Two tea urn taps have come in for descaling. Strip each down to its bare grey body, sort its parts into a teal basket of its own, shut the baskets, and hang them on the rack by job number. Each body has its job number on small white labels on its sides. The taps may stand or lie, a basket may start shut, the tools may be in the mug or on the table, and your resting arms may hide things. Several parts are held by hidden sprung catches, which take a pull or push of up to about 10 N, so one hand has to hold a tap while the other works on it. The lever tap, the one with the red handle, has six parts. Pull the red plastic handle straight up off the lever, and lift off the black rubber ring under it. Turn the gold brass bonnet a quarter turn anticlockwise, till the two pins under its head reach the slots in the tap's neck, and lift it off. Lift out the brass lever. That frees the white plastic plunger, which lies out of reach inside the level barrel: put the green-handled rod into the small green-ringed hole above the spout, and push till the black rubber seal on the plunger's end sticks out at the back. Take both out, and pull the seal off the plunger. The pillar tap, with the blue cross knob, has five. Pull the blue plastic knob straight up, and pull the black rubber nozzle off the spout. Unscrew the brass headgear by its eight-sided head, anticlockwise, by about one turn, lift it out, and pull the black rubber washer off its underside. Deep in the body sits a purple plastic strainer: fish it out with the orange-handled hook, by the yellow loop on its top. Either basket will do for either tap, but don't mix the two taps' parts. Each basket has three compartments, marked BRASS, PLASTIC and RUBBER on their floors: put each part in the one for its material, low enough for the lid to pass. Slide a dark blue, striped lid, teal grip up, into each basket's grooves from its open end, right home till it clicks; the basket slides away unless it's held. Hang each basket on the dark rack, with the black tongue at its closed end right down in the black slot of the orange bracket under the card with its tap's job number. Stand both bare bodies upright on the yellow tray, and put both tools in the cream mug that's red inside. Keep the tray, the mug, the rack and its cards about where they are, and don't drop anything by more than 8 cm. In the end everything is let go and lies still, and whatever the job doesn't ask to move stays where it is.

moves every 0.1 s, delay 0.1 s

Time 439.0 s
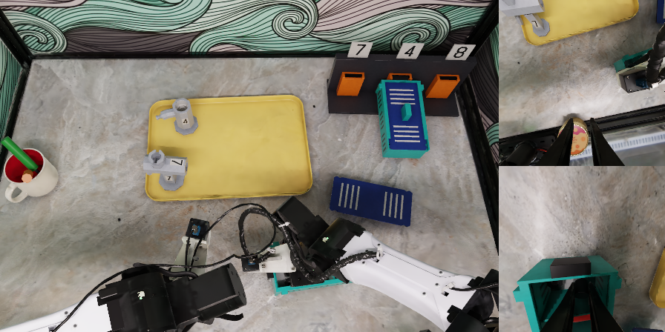C564 R520718300476597510487487598023 L477687284509592538598499480026

hold
hold
hold
hold
hold
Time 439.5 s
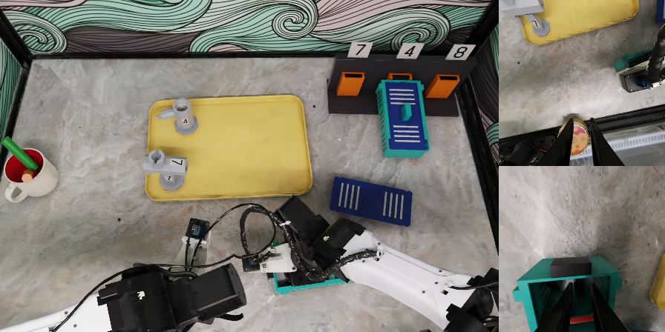C564 R520719300475597509486488598026 L477687284509592538598499480026

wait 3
R501489500
R501477500
R501465500
R499455501
R507456493 L499502514502507498540
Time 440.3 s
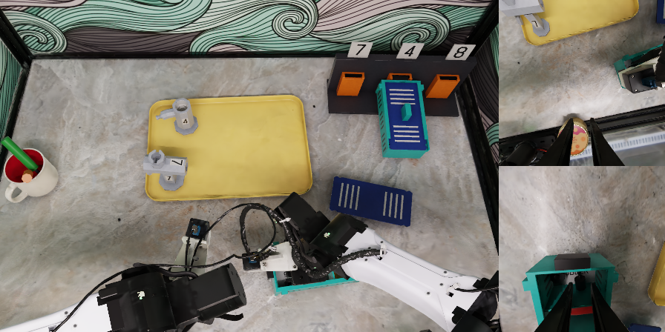C564 R520714300476597508486489598026 L477687284509592538598499480026

R518463483 L499503527504514495540
R527469475 L501506537505521492540
R529472473 L506508536505527491528
R523483478 L517508535506532489518
R515493484497499497500 L525508535507535488505
